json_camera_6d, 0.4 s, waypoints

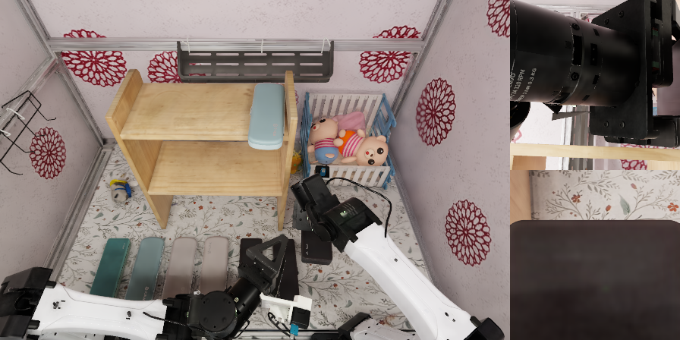R 153 109 749, 10 4 99, 99 7 -10, 69. L 50 166 595, 64 -61 47, 3 63 77, 91. Camera 883, 0 -64 -77
{"right": {"position": [0.153, 0.109, 0.749], "rotation": [0.073, -0.997, 0.037, 0.993, 0.069, -0.099], "gripper": 0.069}, "left": {"position": [0.050, 0.166, 0.595], "rotation": [0.767, 0.481, -0.424, 0.032, 0.632, 0.774], "gripper": 0.091}}

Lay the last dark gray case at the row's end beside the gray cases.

{"right": {"position": [0.186, 0.209, 0.828], "rotation": [0.001, -1.000, 0.028, 1.000, 0.001, -0.008], "gripper": 0.028}, "left": {"position": [0.004, 0.015, 0.570], "rotation": [0.821, 0.448, -0.354, -0.015, 0.637, 0.771], "gripper": 0.091}}
